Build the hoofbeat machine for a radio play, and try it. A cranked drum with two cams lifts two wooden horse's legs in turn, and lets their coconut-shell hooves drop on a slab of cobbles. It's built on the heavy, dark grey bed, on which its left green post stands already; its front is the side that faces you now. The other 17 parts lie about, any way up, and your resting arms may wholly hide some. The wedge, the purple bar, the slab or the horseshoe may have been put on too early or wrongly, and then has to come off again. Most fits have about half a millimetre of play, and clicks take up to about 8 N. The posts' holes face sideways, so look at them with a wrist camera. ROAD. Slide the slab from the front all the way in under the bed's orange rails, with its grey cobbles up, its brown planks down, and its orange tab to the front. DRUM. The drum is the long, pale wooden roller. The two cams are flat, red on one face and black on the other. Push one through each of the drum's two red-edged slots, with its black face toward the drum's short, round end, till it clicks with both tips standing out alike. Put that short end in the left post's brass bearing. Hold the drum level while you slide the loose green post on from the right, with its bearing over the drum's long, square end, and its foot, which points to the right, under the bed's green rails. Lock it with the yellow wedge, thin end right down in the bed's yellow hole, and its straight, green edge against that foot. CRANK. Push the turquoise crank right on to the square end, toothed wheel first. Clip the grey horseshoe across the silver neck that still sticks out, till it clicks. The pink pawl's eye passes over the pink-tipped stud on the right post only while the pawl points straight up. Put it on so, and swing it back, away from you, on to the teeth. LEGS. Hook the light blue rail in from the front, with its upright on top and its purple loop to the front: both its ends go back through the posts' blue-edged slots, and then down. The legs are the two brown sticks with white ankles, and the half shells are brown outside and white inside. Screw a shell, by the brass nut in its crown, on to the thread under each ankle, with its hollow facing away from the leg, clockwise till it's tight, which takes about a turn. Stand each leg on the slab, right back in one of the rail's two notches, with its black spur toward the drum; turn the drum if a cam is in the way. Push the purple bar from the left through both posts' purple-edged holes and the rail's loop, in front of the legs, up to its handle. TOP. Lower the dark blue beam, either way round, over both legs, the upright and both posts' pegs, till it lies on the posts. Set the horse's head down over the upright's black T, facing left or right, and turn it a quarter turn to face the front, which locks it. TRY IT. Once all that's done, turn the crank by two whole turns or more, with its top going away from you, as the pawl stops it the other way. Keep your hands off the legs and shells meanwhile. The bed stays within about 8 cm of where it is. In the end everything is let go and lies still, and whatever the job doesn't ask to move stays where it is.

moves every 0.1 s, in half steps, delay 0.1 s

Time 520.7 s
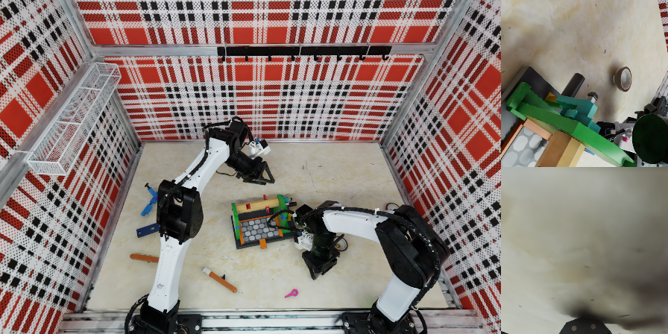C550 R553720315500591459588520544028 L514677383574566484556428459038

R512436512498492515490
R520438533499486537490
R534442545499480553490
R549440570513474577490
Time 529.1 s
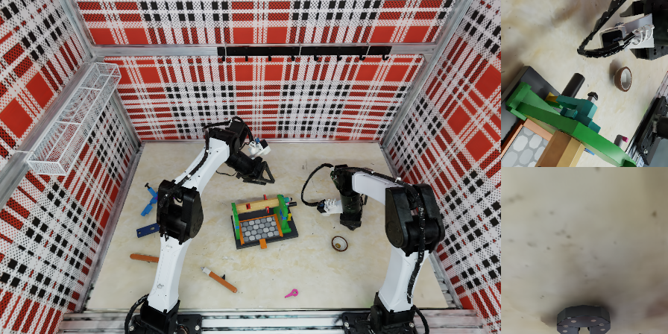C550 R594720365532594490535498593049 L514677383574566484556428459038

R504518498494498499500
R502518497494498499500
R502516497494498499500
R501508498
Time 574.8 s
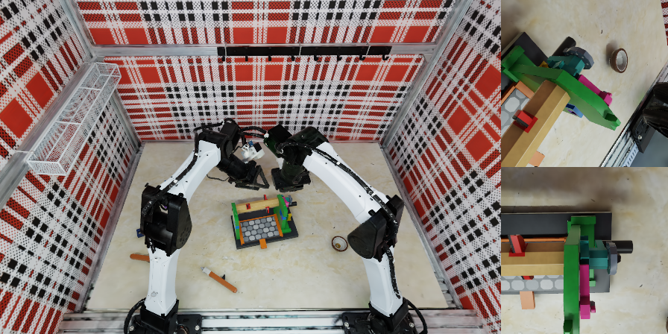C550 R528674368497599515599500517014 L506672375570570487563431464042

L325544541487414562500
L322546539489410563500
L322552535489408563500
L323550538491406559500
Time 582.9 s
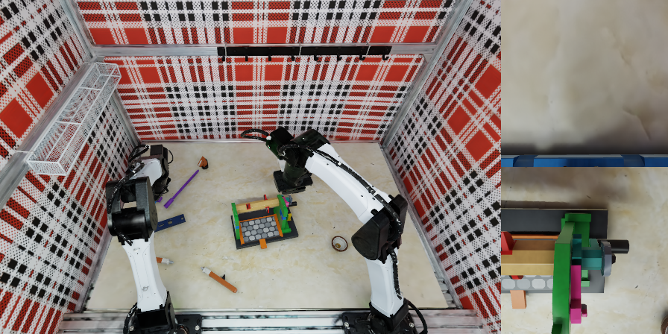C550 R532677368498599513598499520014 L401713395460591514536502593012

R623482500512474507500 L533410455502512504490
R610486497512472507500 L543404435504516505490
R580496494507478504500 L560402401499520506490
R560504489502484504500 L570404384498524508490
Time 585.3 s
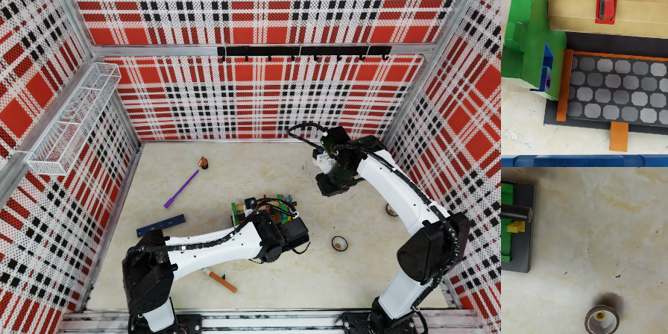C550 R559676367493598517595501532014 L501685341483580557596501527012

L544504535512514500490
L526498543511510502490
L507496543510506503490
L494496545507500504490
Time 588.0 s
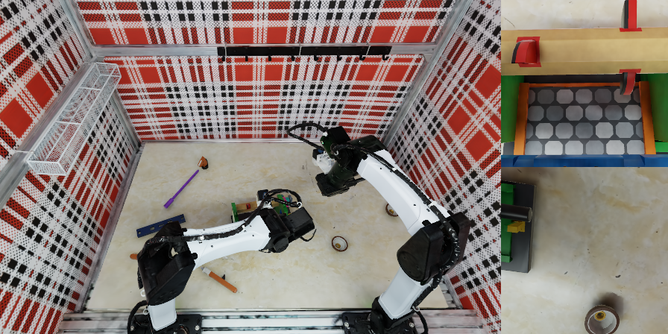C550 R559676367493598517595501532014 L507688351487577562598502519012

hold
hold
hold
hold
L501504498
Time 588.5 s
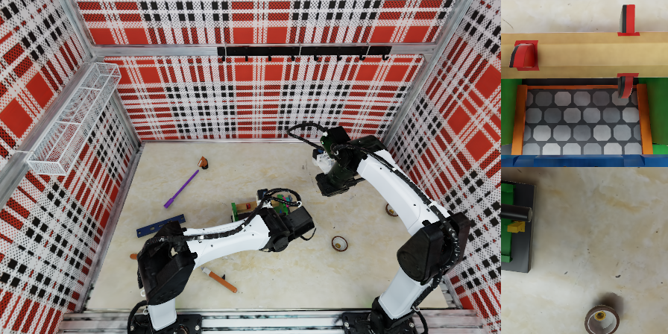C550 R559676367493598517595501532014 L507688352487577563598500520012

L499504497
hold
hold
hold
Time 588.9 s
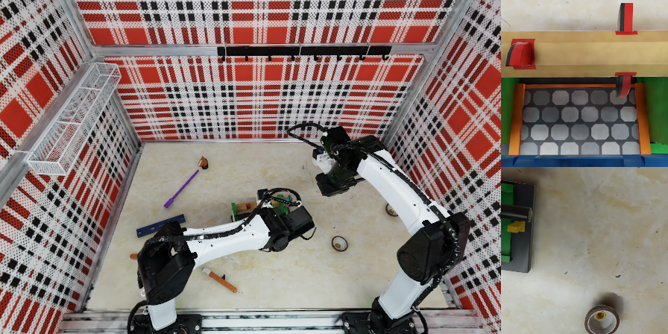C550 R559676367493598517595501532014 L508688352488577562598500519012

hold
hold
hold
hold
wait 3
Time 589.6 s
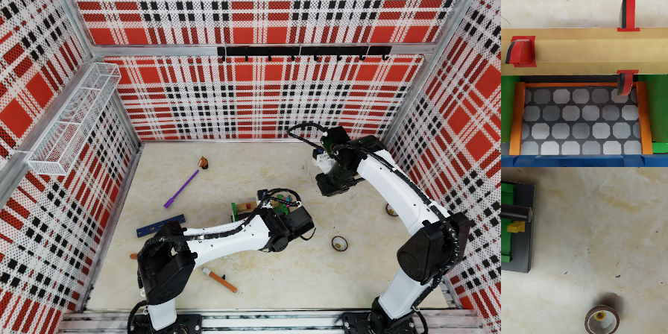C550 R559676367493598517595501532014 L507688351488578562598500519012

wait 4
L498498503
L497498505
L498498508
L499498509
L500496507
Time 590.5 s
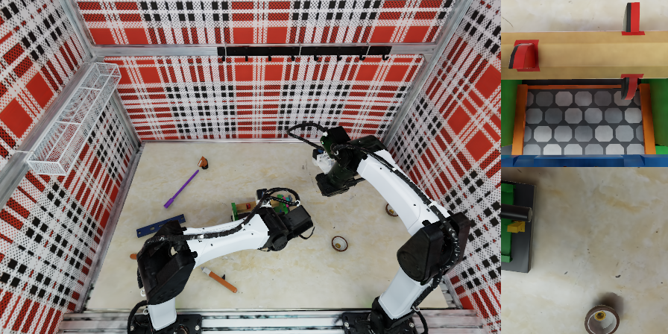C550 R559676367493598517595501532014 L507689352487578562598501520012

L503496506
L502498504
L505498503
L503498502
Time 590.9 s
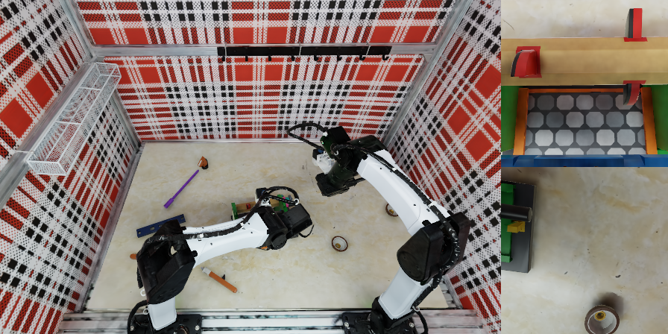C550 R559676367493598517595501532014 L506689353487578562598501520012

L503498502
L503498502
L503498502
L504498500
L502498501
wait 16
L500498507
L499498513
L496498519
L497498521
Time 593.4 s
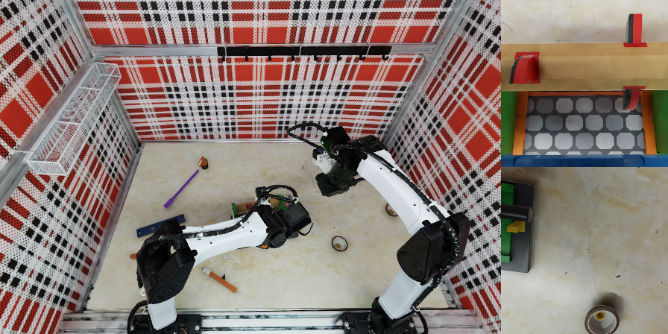C550 R559676367493598517595501532014 L506688354487578562598501520012

L500498521
L501498522
L502498520
L503498523
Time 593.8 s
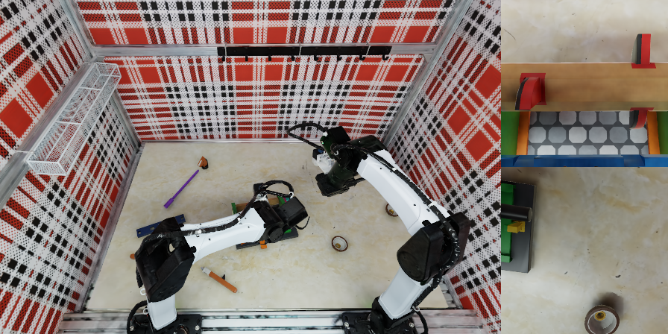C550 R559676367493598517595501532014 L505688357487578561598501520012

L503498518
L506498513
L508498510
L508498510
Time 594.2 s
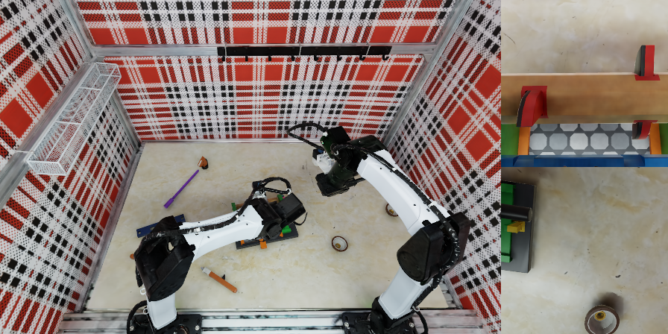C550 R559676367493598517595501532014 L504688359487578561598501520012

L508498510
L508498510
L507498509
L505498507
L504498505
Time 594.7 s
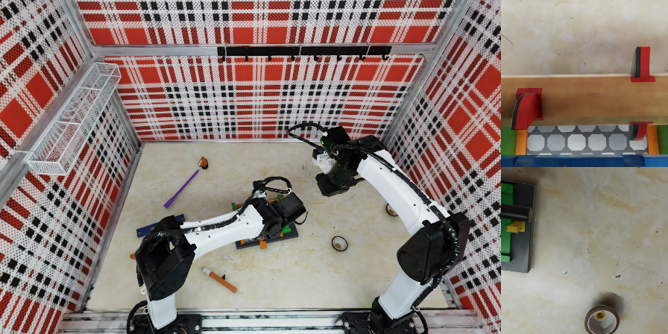C550 R559676367493598517595501532014 L505688359488578561598501519012

L502498504
L502498504
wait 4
L500502500500498504490
L503506499499500509490
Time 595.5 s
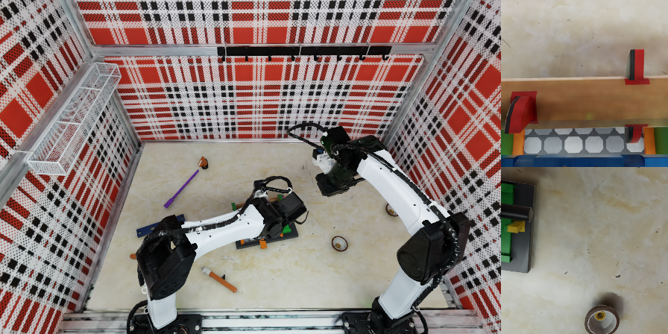C550 R559676367493598517595501532014 L505688360488578561598501519012

L502508497498500511490
L497512494497500512490
L496510495497500512490
L498510496496500511490
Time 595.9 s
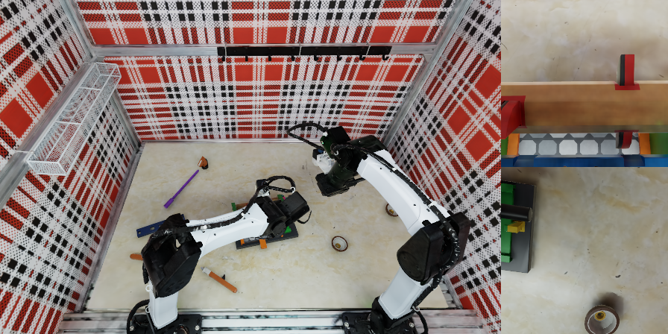C550 R559676367493598517595501532014 L507689361486578562598502520012

L494508494497500510490
L491508492497500510490
L488512493497502505490
L485516494499500502490
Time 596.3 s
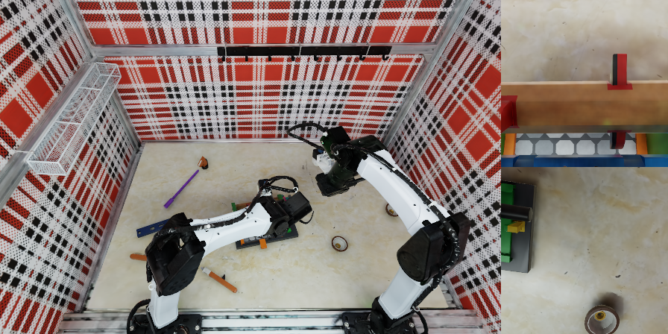C550 R559676367493598517595501532014 L508689361486577562598502520012

L485518494498500499490
L483522493500500496490
L483520493
L483520493
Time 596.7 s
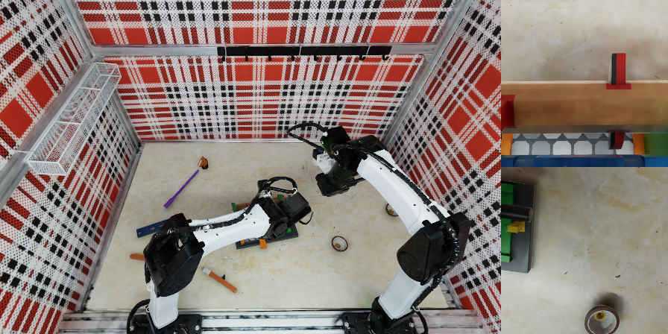C550 R559676367493598517595501532014 L508689361488577563598500520012

L483518493
L483516493
L483518493494500503490
L483518493495500504490
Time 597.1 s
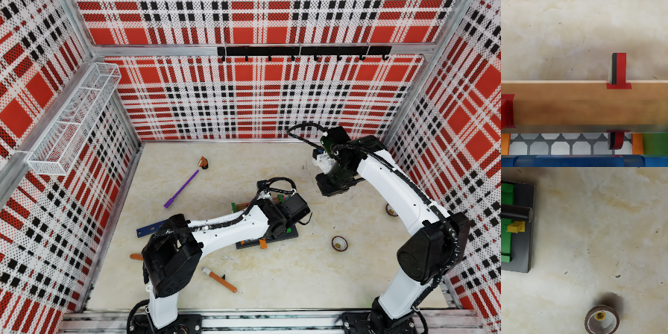C550 R559676367493598517595501532014 L508689361489577563598498520012

L485516494495500504490
L485516494495500504490
L485514494494500506490
L486514492493502508490
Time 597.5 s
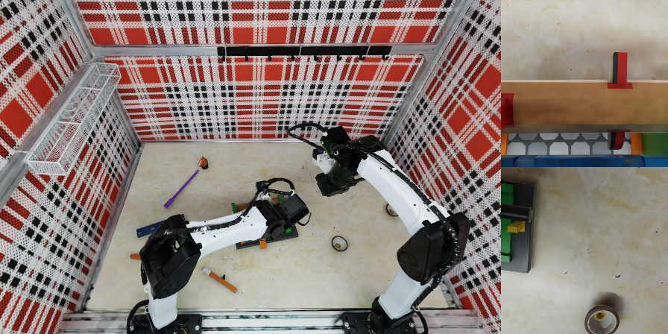C550 R559676367493598517595501532014 L508690361490576564598497520012

L488512493493502508490
L485518494493500508508
L485522494493500508500
L483530490490502508500
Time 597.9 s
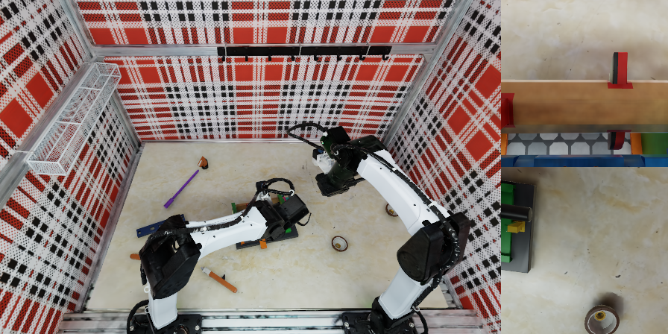C550 R559676367493598517595501532014 L508690361490576564598496520012

L482538487488502509500
L482536487487502511500
L482534487487502511500
L483534485486502513500
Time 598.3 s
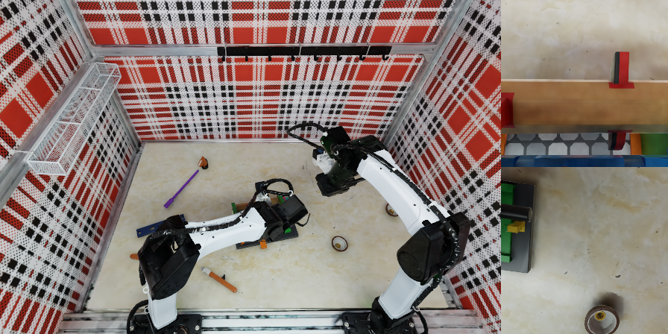C550 R559676367493598517595501532014 L508690361491576565598495520012

L483534485486502513500
L483534485486502513500
L483534485486502513500
L483534485486502513500
L483534485486502513500
L492524486491502507500
L501514487497500501500
L501514487
L500514488
L500514488
L500512488
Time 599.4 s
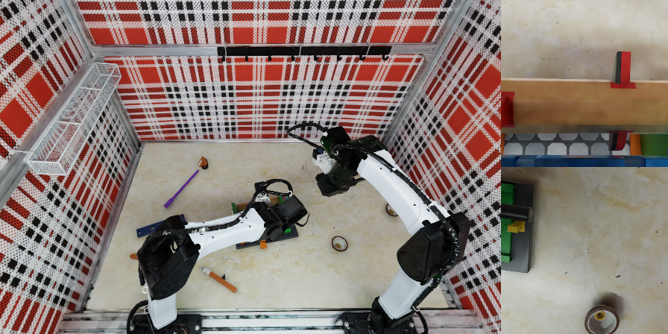C550 R559676367493598517595501532014 L507690361491576565598494520012

L500512488
L500512488
L500512488
L500512488
L499512490
L498512492
